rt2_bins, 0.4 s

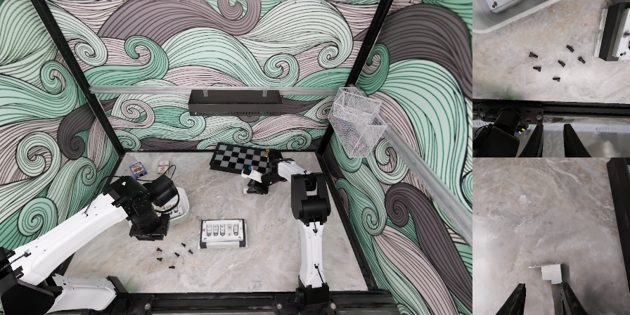R 454 -136 49, 8 70 -71, 99 -15 -4, 35. L 156 177 200, 0 1 -100, 4 -100 -1, 20. Camera -123 -65 854, 69 -1 -72, 0 -100 1

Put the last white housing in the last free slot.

0 129 128 118 129 129 128 154 128 128 128 128 128 128 199
